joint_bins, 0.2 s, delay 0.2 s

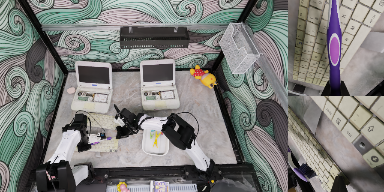R joints 56 131 87 -19 -33 39, 212 169 15, -23 62 -75, 34 -67 -66, 0. L joints 5 68 35 -57 -7 78, 158 340 51, -1 12 -99, -95 -30 -3, 13. Camera -111 33 987, 53 -3 -84, -3 -100 1

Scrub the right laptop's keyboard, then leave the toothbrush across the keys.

128 128 128 128 128 128 0 127 128 128 128 128 127 30
